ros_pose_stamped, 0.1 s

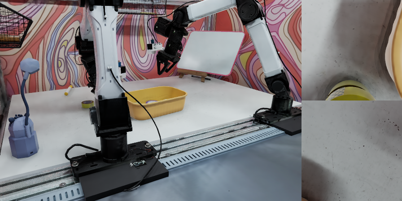R 411 -65 118, 30 17 -94, 50 -87 0, 58. L 337 208 44, 18 -40 -90, -91 -42 0, 48. Camera -461 437 320, 85 -42 -32, -45 -89 0
right_pose: {position: {x: 0.4114, y: -0.0645, z: 0.1185}, orientation: {x: -0.952, y: -0.254, z: -0.168, w: 0.044}}
right_gripper: {position: 0.0576}
left_pose: {position: {x: 0.3371, y: 0.2075, z: 0.0442}, orientation: {x: 0.820, y: -0.526, z: 0.190, w: 0.121}}
left_gripper: {position: 0.0476}

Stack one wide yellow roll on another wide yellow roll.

right_pose: {position: {x: 0.4113, y: -0.0645, z: 0.1184}, orientation: {x: -0.952, y: -0.254, z: -0.168, w: 0.044}}
right_gripper: {position: 0.0563}
left_pose: {position: {x: 0.3374, y: 0.2087, z: 0.0354}, orientation: {x: 0.827, y: -0.516, z: 0.193, w: 0.117}}
left_gripper: {position: 0.0369}
